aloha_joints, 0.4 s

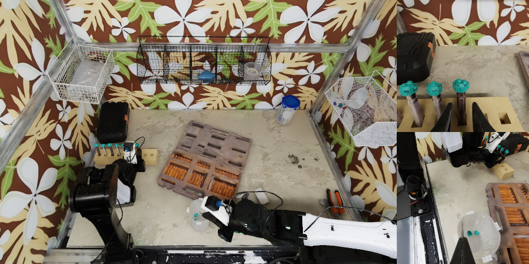R joints 76 63 41 -8 7 3, 103 38 193, 31 81 -50, 93 -36 0, 2. L joints 8 105 23 70 7 3, 415 334 80, 97 -2 -23, -2 -100 0, 23. Camera -116 60 885, 63 0 -78, 0 -100 0
[0.135, 1.839, 0.402, 1.230, 0.127, 0.048, 0.24, 1.319, 1.093, 0.707, -0.136, 0.122, 0.051, 0.02]

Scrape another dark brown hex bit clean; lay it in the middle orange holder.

[0.131, 1.898, 0.446, 1.226, 0.113, 0.041, 0.25, 1.319, 1.093, 0.707, -0.136, 0.122, 0.051, 0.00]
